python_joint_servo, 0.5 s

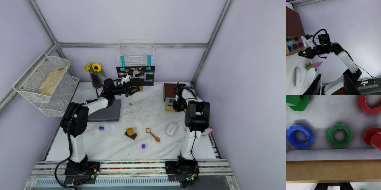R joints -5 116 89 -62 0 -1, 383 -338 50, 0 0 -100, -8 -100 0, 18. L joints -22 115 79 42 60 -84, 425 -31 272, 12 -99 6, -19 4 98, 32. Camera -130 -54 881, 63 -1 -78, -1 -100 1
right.servo_j([-0.092, 2.028, 1.556, -1.086, 0.005, -0.017])
right.gripper.move(0.018)
left.servo_j([-0.391, 2.013, 1.374, 0.741, 1.049, -1.474])
left.gripper.move(0.032)

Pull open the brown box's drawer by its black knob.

right.servo_j([-0.093, 1.925, 1.408, -1.034, 0.005, -0.018])
right.gripper.move(0.000)
